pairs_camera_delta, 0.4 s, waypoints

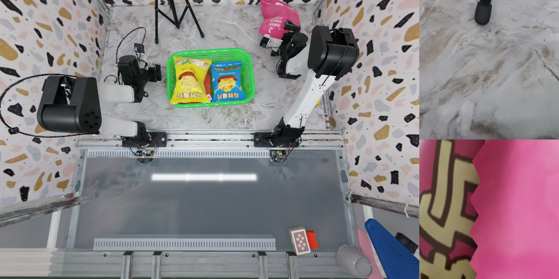R 351 -516 732, 2 -94 35, 7 -35 -94, 94. L -281 -351 713, 4 -77 64, 99 10 5, 87. Camera 693, 0 -18 -98

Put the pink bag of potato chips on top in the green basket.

R: position x=-1 y=-4 z=+1 rotation rx=-0.6 ry=-0.2 rz=-1.2 grip=+1 | L: grip=-1
